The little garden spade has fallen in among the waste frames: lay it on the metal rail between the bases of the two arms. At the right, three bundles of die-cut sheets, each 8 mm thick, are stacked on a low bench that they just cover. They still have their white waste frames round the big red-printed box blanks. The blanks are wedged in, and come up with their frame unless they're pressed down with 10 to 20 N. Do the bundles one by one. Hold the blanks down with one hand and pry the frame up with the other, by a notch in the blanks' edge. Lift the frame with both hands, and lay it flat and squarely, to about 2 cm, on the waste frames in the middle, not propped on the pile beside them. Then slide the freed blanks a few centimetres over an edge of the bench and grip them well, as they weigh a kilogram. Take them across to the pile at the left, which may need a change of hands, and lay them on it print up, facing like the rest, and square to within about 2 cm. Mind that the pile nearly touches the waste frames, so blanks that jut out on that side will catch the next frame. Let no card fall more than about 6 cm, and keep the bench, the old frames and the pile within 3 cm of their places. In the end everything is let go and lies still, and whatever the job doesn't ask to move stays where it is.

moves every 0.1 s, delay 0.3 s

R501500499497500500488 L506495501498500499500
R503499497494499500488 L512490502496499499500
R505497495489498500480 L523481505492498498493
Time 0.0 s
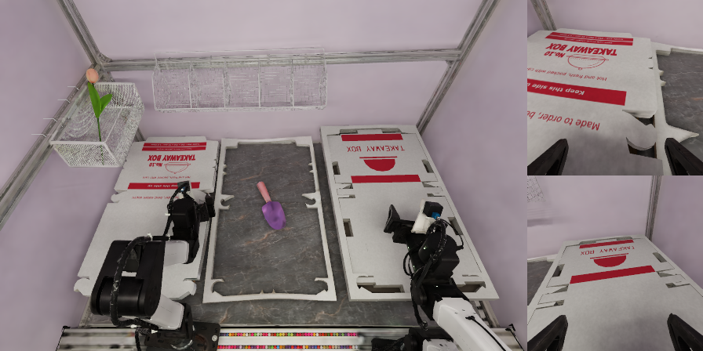C552 R600679351514516598599505485092 L437702379484540590598500518093

R507492494486497500487 L530472509490497497493
R505492494486497500493 L526476506489495497500
R503499491482496501487 L526489501484493497500
R503505489478495501487 L528502497480492497500
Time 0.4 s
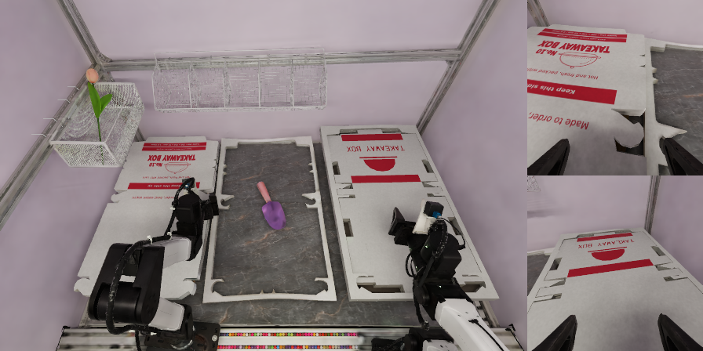C552 R601680350514521597599505485075 L441701379485544588599500516090

R504505488479495501493 L528505497480493498500
R503503488479495501487 L530510498479493498493
R502507487478494501487 L530514497478492498493
R502506487478494501493 L530514497479492498500
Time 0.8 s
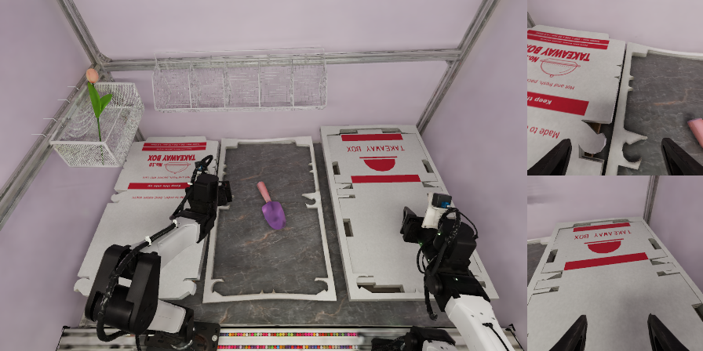C552 R604676348513536593599503486056 L455690384487553584598496517086

R503504486478494501487 L531512497479492498500
R502502485478494502488 L531512496479492498500
R502502485479495502493 L529511497480492499500
R502502484479495502487 L530515495479493499492
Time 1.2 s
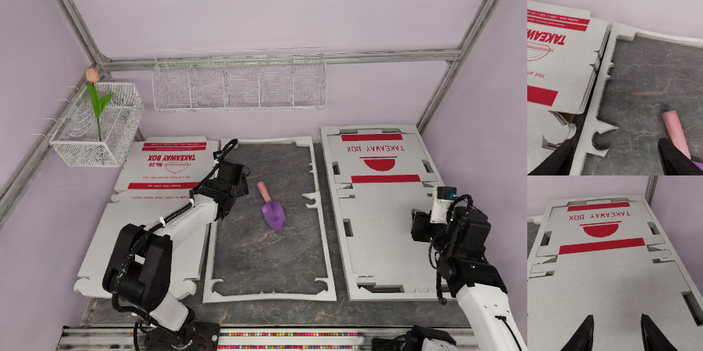C552 R607675346510553584599501488041 L468691387488568573598495521080

R502503482479494502487 L531519494478493499492
R502502483479495502493 L531521493479494499500
R502501482479495502489 L532526492479495499500
R501500482479495502489 L528528490479495499500
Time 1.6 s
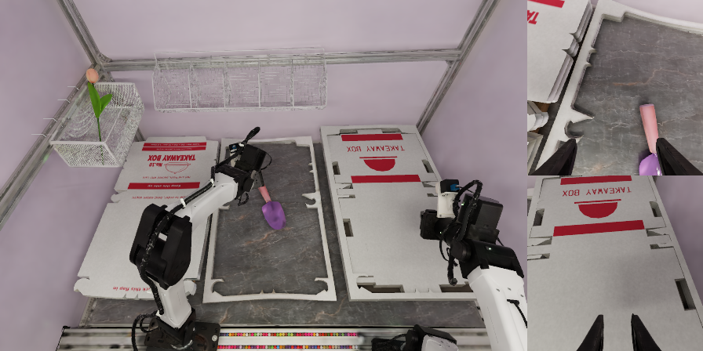C552 R609675343507568573600499491022 L481692390488579560596495526075

R501500482481495502495 L525527491481496499500
R500501484485496502500 L516522490484496500500
R500501484485496502494 L510520489487497501500
R500500485486497502494 L506519489490498501500
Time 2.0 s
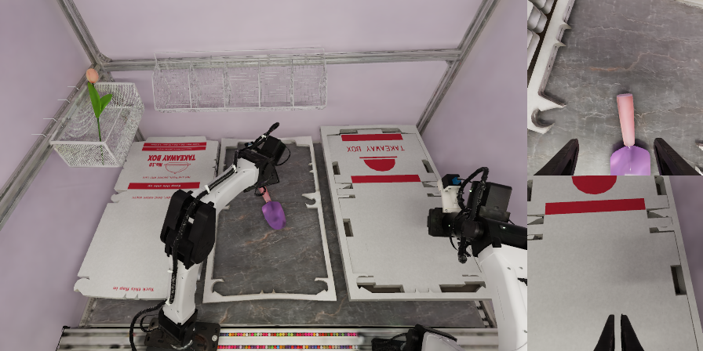C552 R611674341505579561600499493007 L492697392489587548595496529073

R502498487487497502500 L506519491491498501500
R501499487488497501500 L505519493492498501500
R501499487490498501500 L506516495494499501500
R501499489491498501500 L504513494495499501500
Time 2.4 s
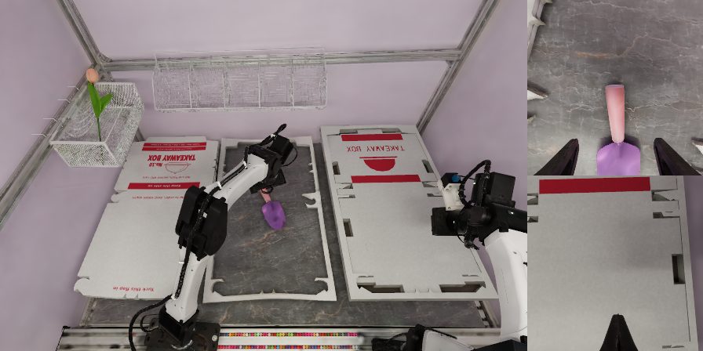C552 R612674339502587550600499496000 L497702392489592539595497532073

R501498490492499501500 L502512494496499502500
R502498491492499501500 L501513495496500502500
R502498491492499500500 L500515495496500502500
R502498491493499500500 L500514496497500502500
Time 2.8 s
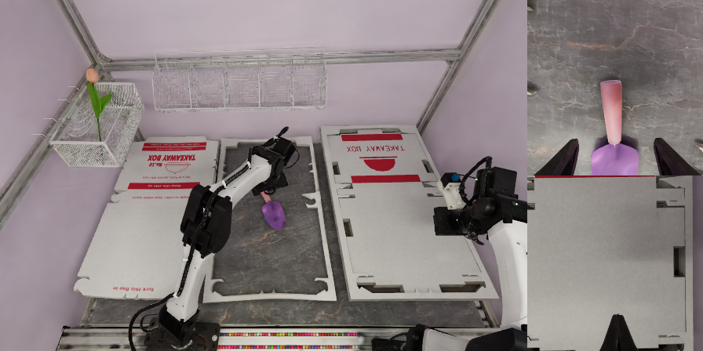C552 R613674337501591542600500499000 L499706392490593535594498533073

R501498492494499500500 L499512496497500502500
R500498492496499500500 L499511496497500502500
R500498494497500501500 L498511495497500502500
R500498494 L498511495497500502500
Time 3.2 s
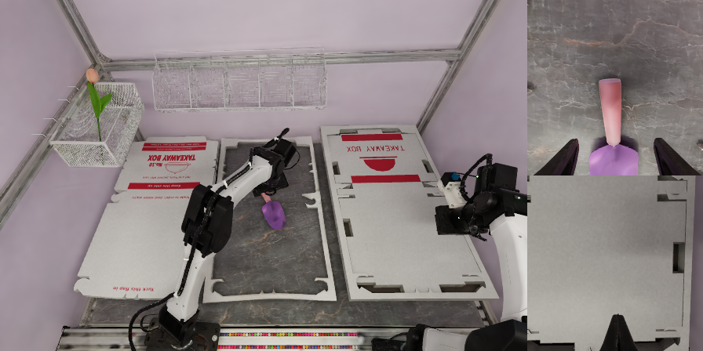C552 R613674336500593537600500499000 L499707392490593534594498533073

R500498495 L498511495497500502500
R500498496 L498511495497500502500
R500499498 L499508496497500502500
L499504497
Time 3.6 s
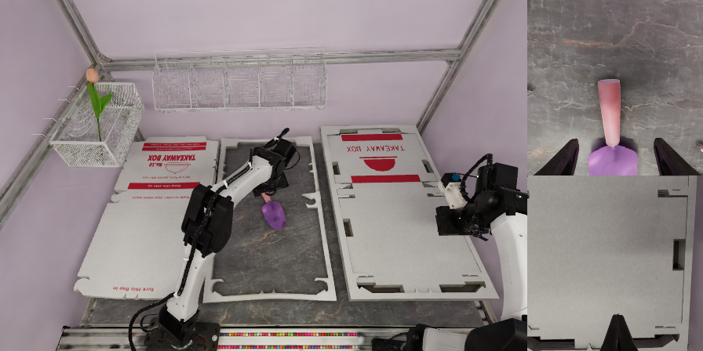C552 R614673335500593536600500499000 L499707392490593534594498533073

L500501498
L500497498
L500496500
L500496500
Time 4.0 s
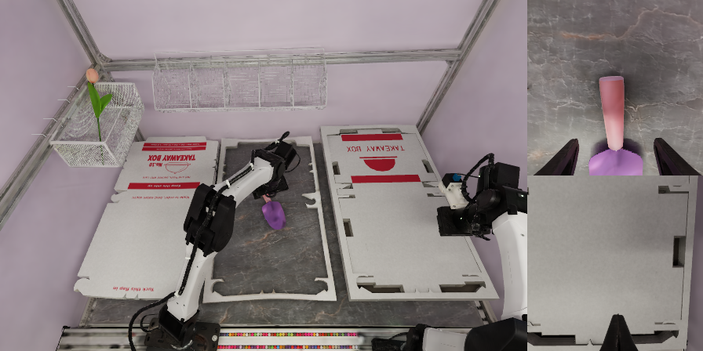C552 R614673334500594534600500499000 L499711391488594532594501533073

L500496501
L501496502
L501496502
L501496502
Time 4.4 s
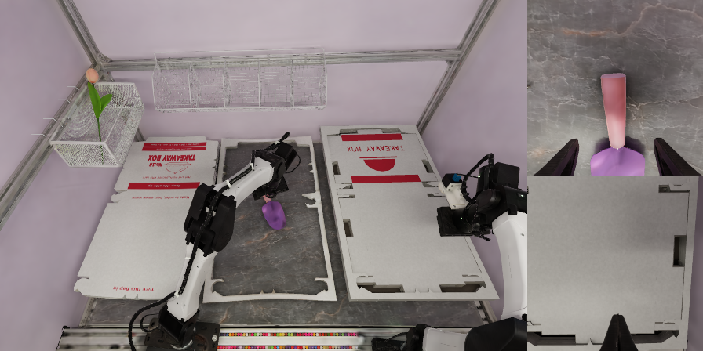C552 R614673334500594534600501499000 L499711390488594530594502533073

L500498501
hold
hold
hold
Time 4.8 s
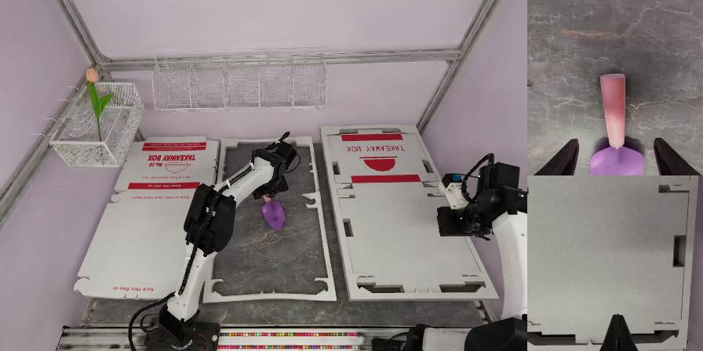C552 R614673334500594534600501499000 L499710390488594531594501533073

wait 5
L500502500501499500500
L501506499501498500500
L501512497501496500488
L500517495500496500488
L499517495500496501493
L499515498500497501494
L499514500501498501495
L499515500
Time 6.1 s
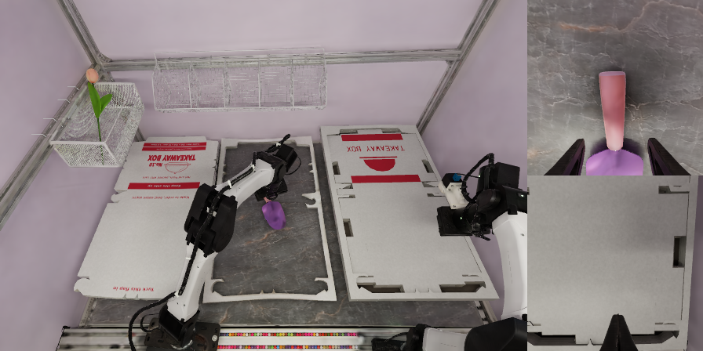C552 R614673334500594534600501500000 L500713389488594531593500536061

L498518498
L498514498
L497515499
L497516499
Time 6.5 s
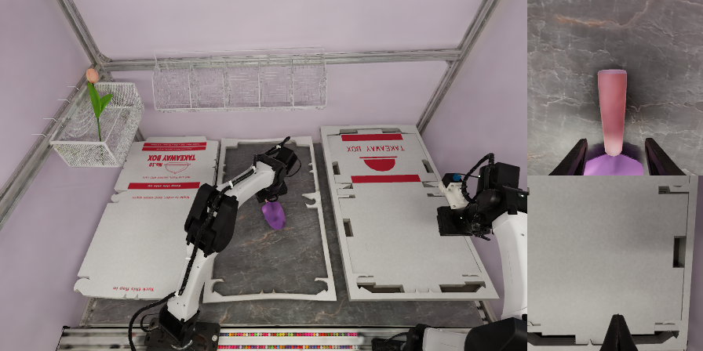C552 R614673334500594534600501500000 L500715389489594531593499538056

L497515498499500502460
L496514498499500503460
L496513497498499503463
L497512497498500503484
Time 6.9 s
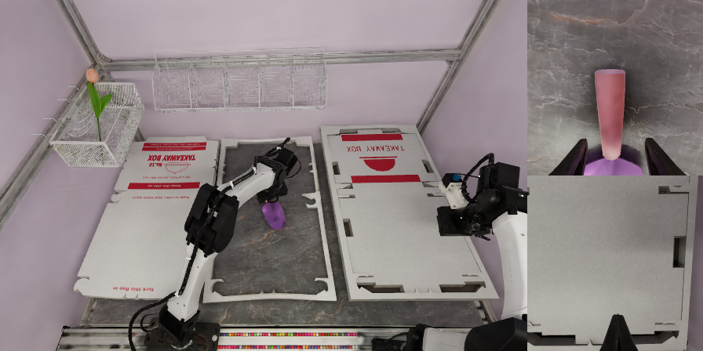C552 R614673334500594534600501500000 L500716390489594532593498538056

L497512497
L497513497498500502500
L497513497498500502500
L497512497498500502500
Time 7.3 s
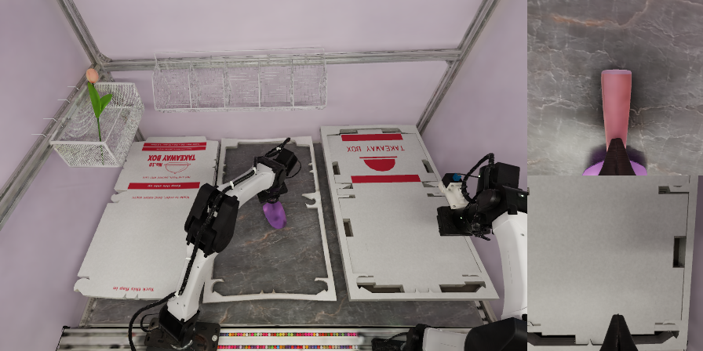C552 R614673334500594534600501500000 L500716390489594533593498538000

L497512497498500502500
L497512497497500502500
L497512497497500502500
L497512497
L497512497
L497512497
L497512497
L497512497497500502500
L498509497497500502538
L498506498497500502538
L498502498497500502531
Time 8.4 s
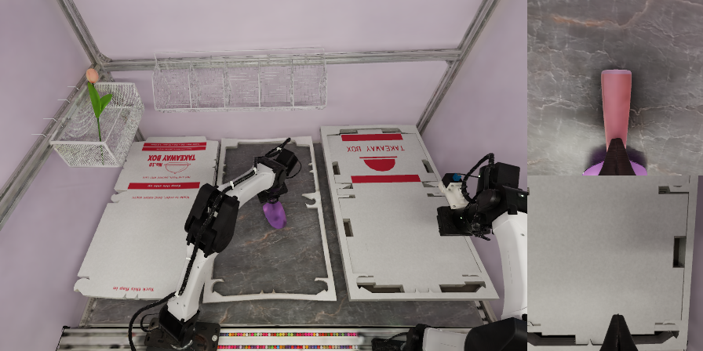C552 R614673334500594534600501500000 L500716390488594533593498538000

L500490500499500501508
L502483503
L503484505
L502491504
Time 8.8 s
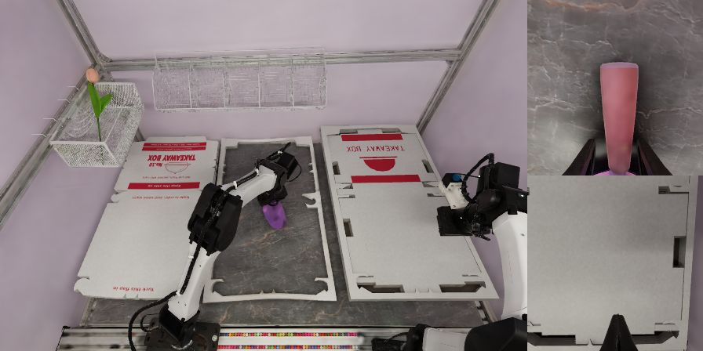C552 R614673334500594534600501500000 L499721389486594530593502538043

L501495503
L501498503
L501499502
L501502502
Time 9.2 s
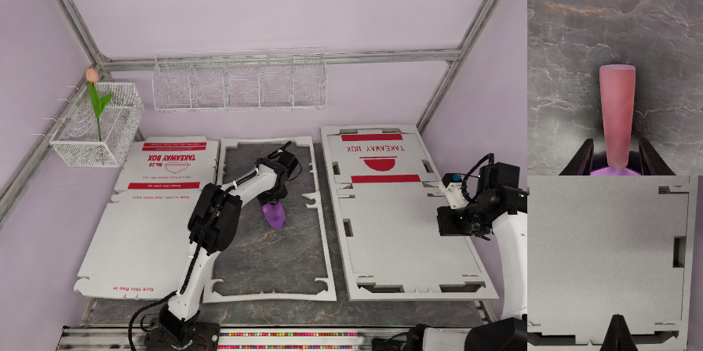C552 R614673334500594534600501500000 L500720389486594530593502538045

L500504502
L501503502
hold
L500498502
L500498502501500499460
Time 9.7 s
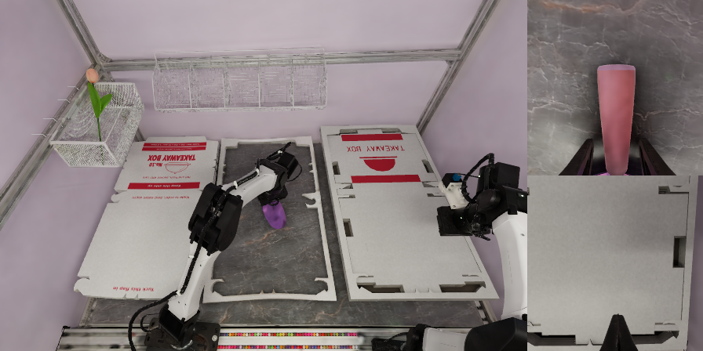C552 R614673334500594534600501500000 L500721389486594530593501538045

L501498502501500499460
L500498501500500500476
L498498498499500500483
L498498499499500500483
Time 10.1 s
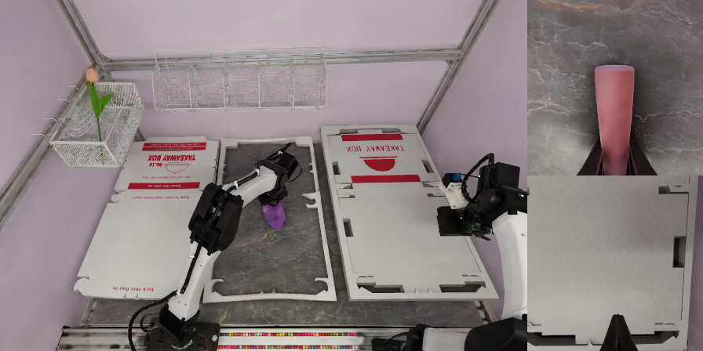C552 R614673334500594534600501500000 L500722390487594531593501538022

L499498498499500500483
L500498498
L500498499
L500498500
L501498501
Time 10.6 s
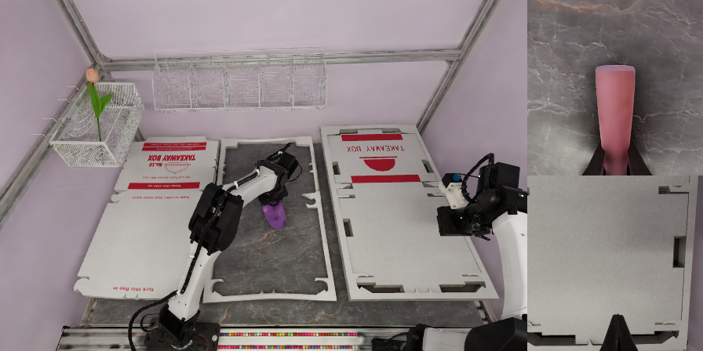C552 R614673334500594534600501500000 L500722390487594531593501538019

L501498500
L501498501
L501498501
L501498500
L502498500
L501498500
L501498501
L501498501
L501498500
L502498500
L501498500
L501498501
L501498501
L501498500
L501498501
hold
L501498501
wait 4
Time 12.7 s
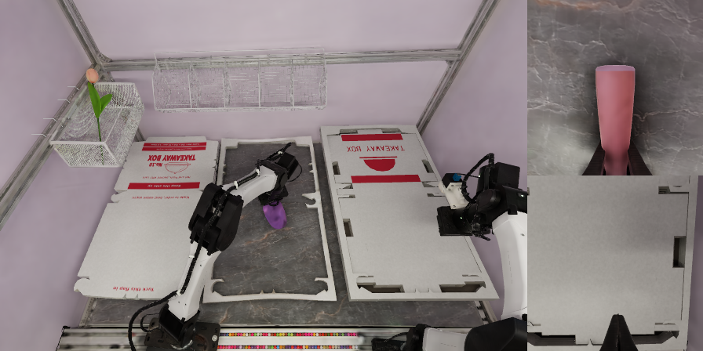C552 R614673334500594534600501500000 L501722389487594530593500538019

L499492501
L499485501
L500473499502501501490
L501463497502502500490
L502458487502507500490
L504455479503511500490
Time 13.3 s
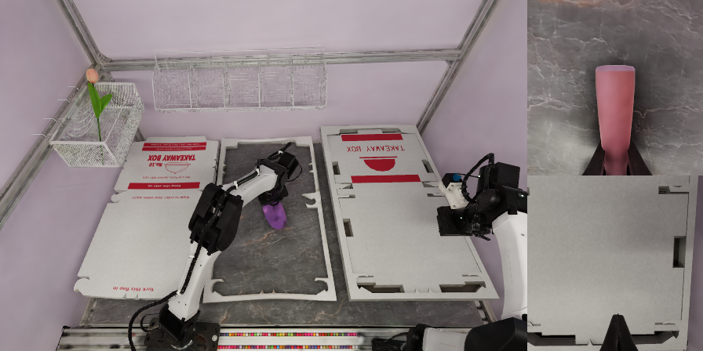C552 R614673334500594534600501500000 L501721389487595529593501537019

L507466467503517500490
L508482457501521501490
L507497466500518502490
L509502470501519501490
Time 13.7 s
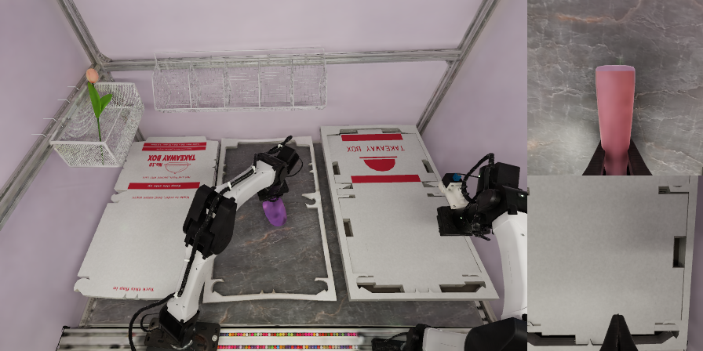C552 R614673334500594534600501500000 L501710386490594531595499532019

L511501471503520500490
L509499474503518499490
L513494472504520498490
L515494472505521497490
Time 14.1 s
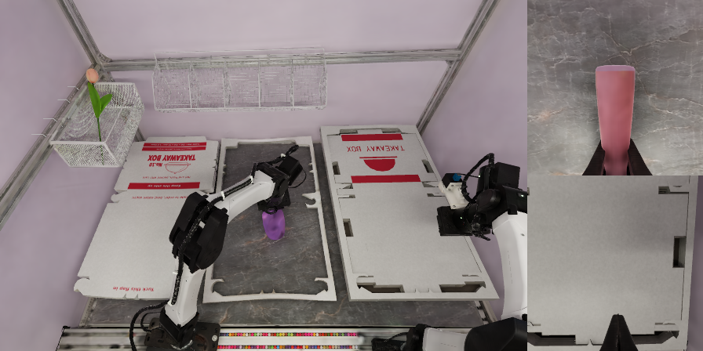C552 R614673334500594534600501500000 L503708372494595530599502514019

L511497475504518498490
L512498471504519498490
L513498470504520498490
L510499473504518498490
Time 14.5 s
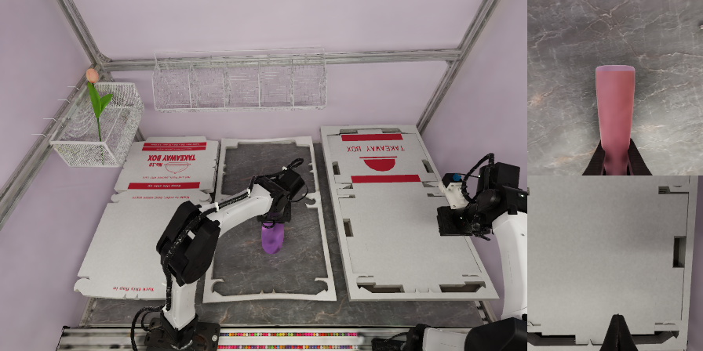C552 R614673334500594534600501500000 L505708361500595530600502495019

L512498471504519498490
L513499469504520498490
L510500473503517498490
L512500469503519498490
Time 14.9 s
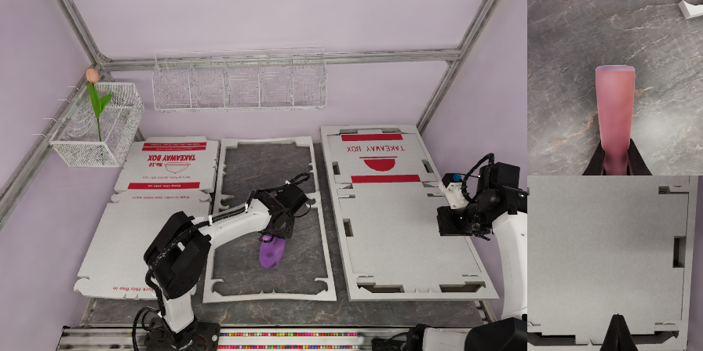C552 R614673334500594534600501500000 L508708350506595530597501477019

L512499468503520498490
L509500473503517498490
L511500469503519498490
L511500467503520498490
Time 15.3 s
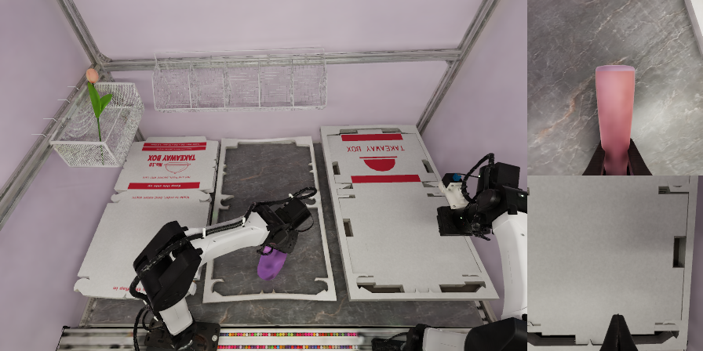C552 R614673334500594534600501500000 L510708340512595528591501459019

L509501472502517498490
L511501468502519498490
L512501467502520497490
L509502472502517498490
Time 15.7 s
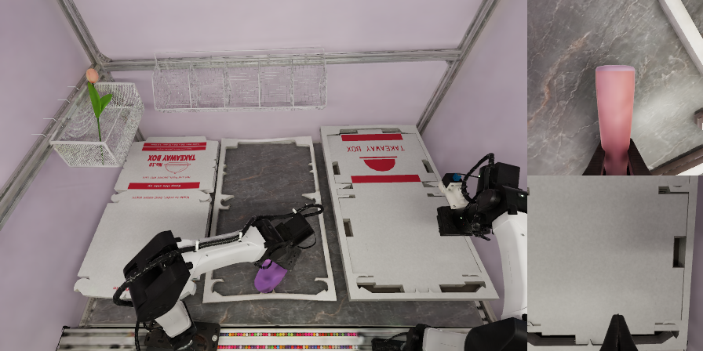C552 R614673334500594534600501500000 L513708329517595526582501442019

L510501467502519497490
L511501466502520497490
L509502470502517498490
L511501467502518498490
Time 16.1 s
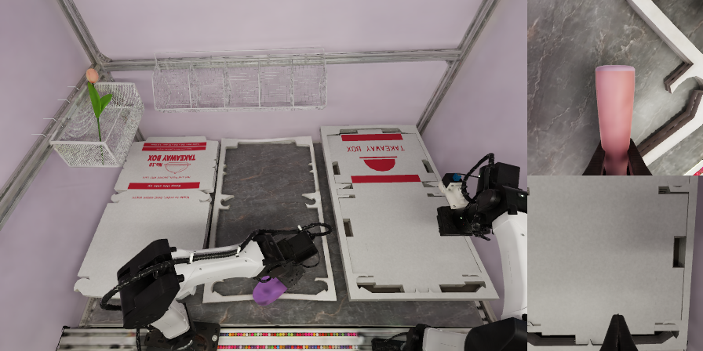C552 R614673334500594534600501500000 L515709319521595522571500429019

L511502466502519497490
L509502470502517497490
L509502467501518497490
L511501466502519497490
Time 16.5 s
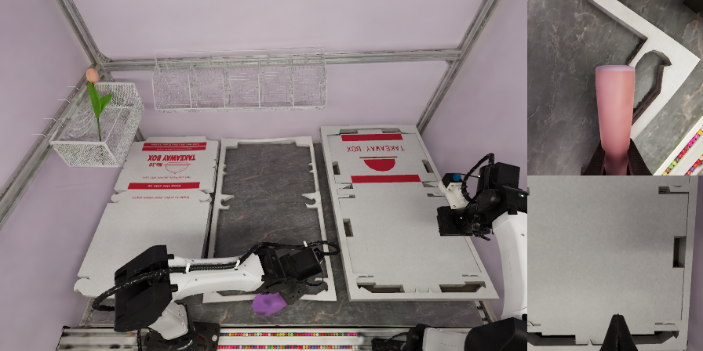C552 R614673334500594534600501500000 L518709307526595517555500416019

L510502470502517497490
L510502467501518497490
L510502465501519497490
L509502470501516497490
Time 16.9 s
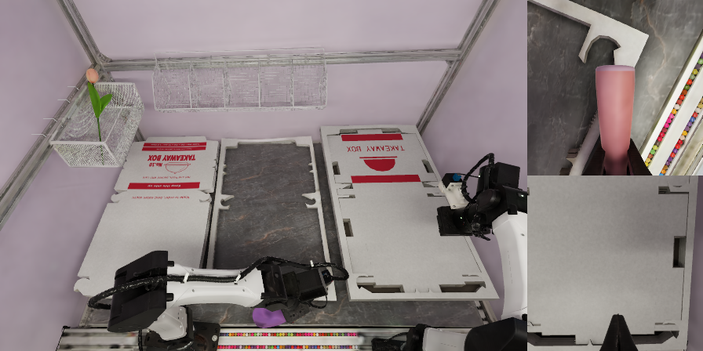C552 R614673334500594534600501500000 L520709296529595512538500407019

L510507468501518497490
L510510470501517498490
L509511475501514498490
L507518479501512499490
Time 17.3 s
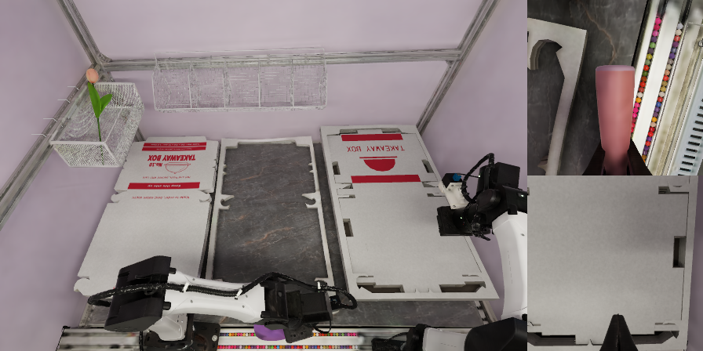C552 R614673334500594534600501500000 L522709286531595507522500402019

L506521486501509499490
L506523488501507499490
L505520490501506499490
L505518493500504498490
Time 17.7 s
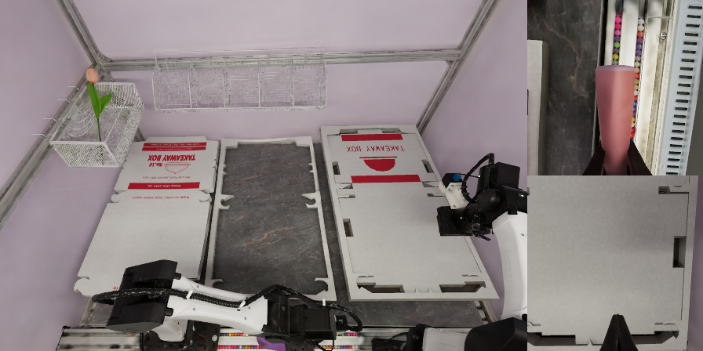C552 R614673334500594534600501500000 L524710278533594503508500400019

L505516496500503498490
L503517498
L503518498
L502518498
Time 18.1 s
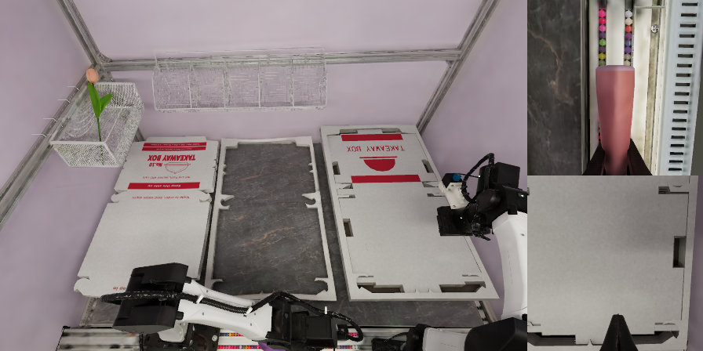C552 R614673334500594534600501500000 L525715275532595501502501400019

L502515498
L502513498
L502512498
L501511498
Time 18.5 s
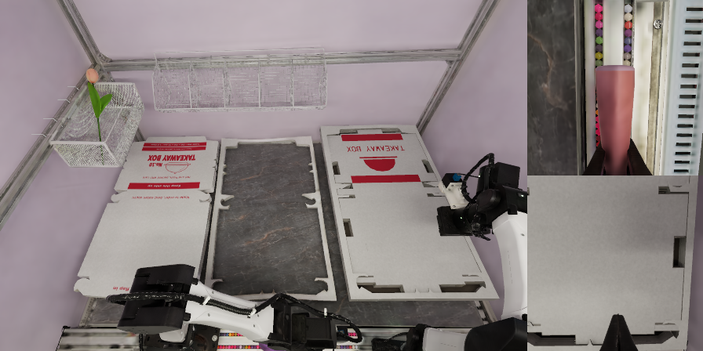C552 R614673334500594534600501500000 L525718275532595501502500400019

L500510498
L500509499
L500509499
L500509499
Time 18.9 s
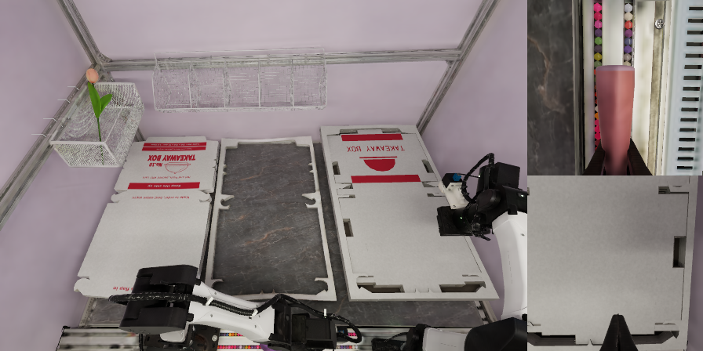C552 R614673334500594534600501500000 L526719275533594501502500400019

L500508499
L501504499
L502501499
hold
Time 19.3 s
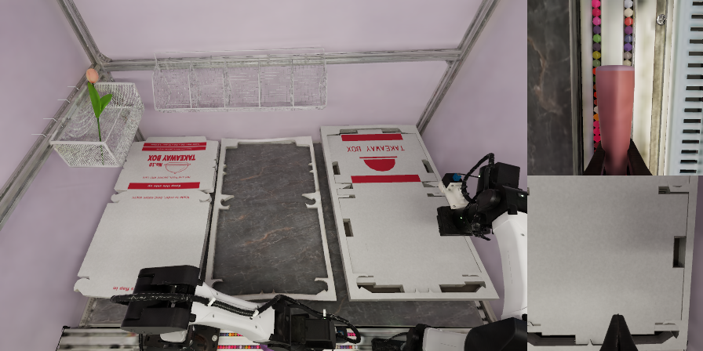C552 R614673334500594534600501500000 L525720275533594501501500400019

hold
hold
hold
hold
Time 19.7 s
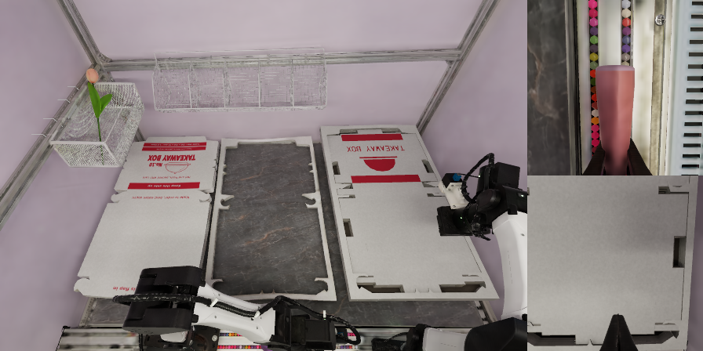C552 R614673334500594534600501500000 L526721274534594501500501400019

hold
R500504500498500500500 L499500500500500500528
R501508500497500500500 L499500500500500500528
R504519500494500500500 L499500500500500500523
R505527500491499499500 L499500492497502500500
R508539500487500499500 L498494491496502500500
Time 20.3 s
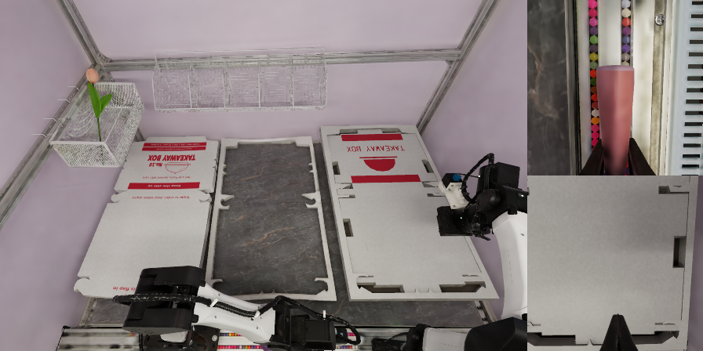C552 R614673334499594534600501500000 L526721275534594502501502400033

R510546500485499499500 L498488492496502500500
R510547500485499498500 L500474494497502500500
R510544499486499498500 L502460495497502499500
R509533499490499498500 L509450502497502497494
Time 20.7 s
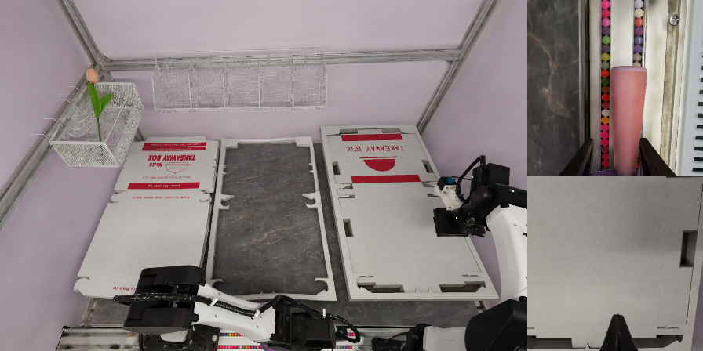C552 R615679335499596527600502499000 L526721277534594505502504400045

R507525498493499498500 L515447515499500494494
R505517497495499498500 L513456521501499495500
R503512496496499498500 L515465529502498494495
R502509495496499499500 L519470533502499493495
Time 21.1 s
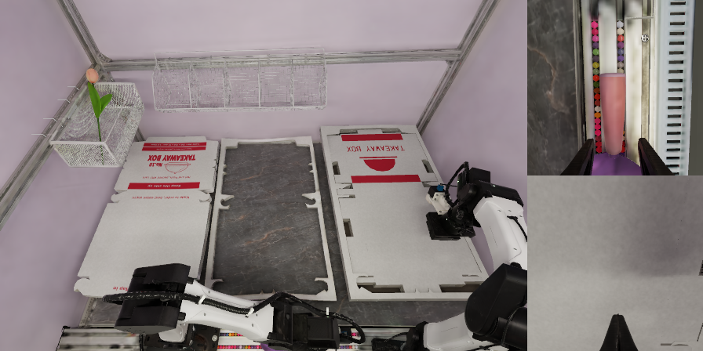C552 R617693336498599513600502499000 L528712274536593499499499400042

R501508494496499499500 L525469537502499491500
R500508494496499499500 L530469539503499489500
R500507494496499499500 L533472538503500488500
R500507494496499500500 L534477537503500488500
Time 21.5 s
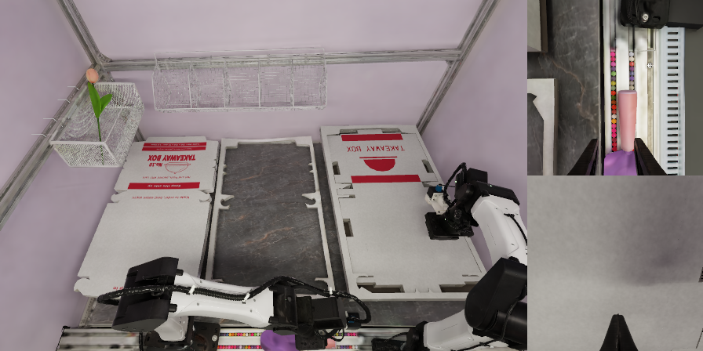C552 R618695337500599512600501499000 L532705279540592498499498400035

R499506495497499500500 L527482528502500491500
R499504496 L532482526502500490500
R499502497 L538481526502500490500
L542482528503500489500
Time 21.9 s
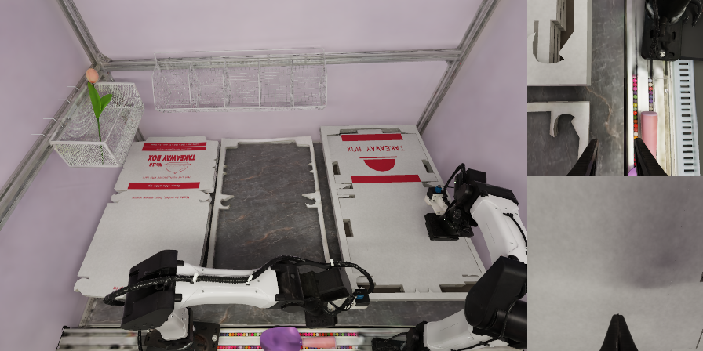C552 R619696336500599510600500499000 L541698290549587499500499400035

L546486524503499490500
L548490518503499492500
L549493515503499493500
L535493513503498494500
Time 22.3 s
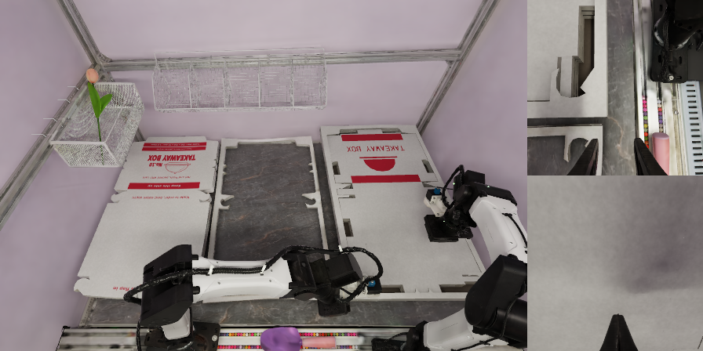C552 R619697336500600509600500499000 L550696295554584498499498400035

L529493511502498495500
L526493508502498496500
L529493507502498496500
L525496505502498497500
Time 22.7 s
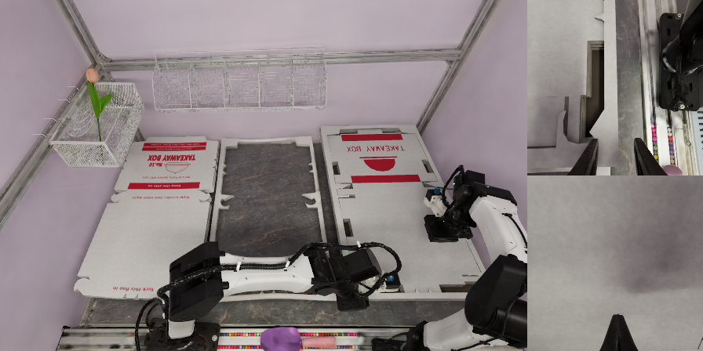C552 R619697336500600509600500499000 L561698298557582498499499400035

L520496506502498498500
L516495508502497498500
L515494509502496498500
L513495509502496498500
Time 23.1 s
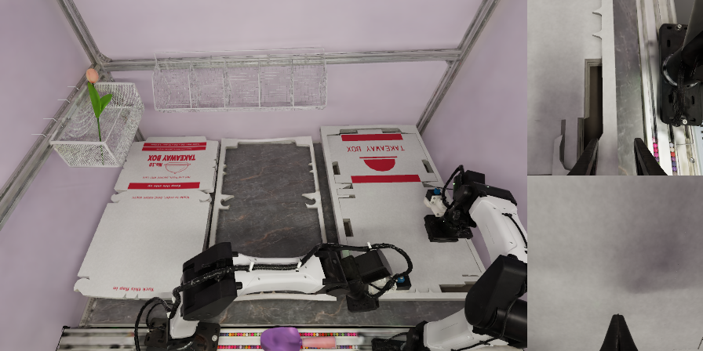C552 R619697336500600509600500499000 L568698297558582497497499400035

L513496508502496498500
L513497508502496499500
L513496509502496498500
L510494510502496498500
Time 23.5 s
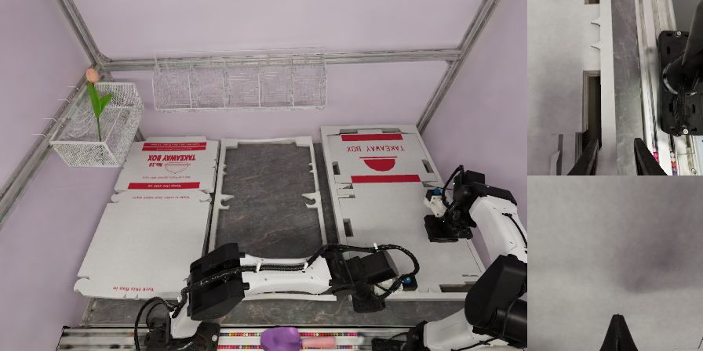C552 R619697335500600509600500499000 L571698297559581497497499400035

L506494511502496499500
L506493511502496499500
L506493511502496499500
L505494510502496499500
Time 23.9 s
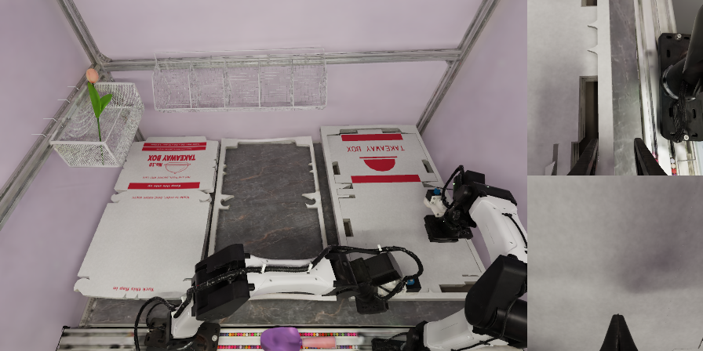C552 R619697335500600508600500499000 L573699296559581497497498400035

L503497510502497499500
L501499508502497500500
L500500505
L500499503
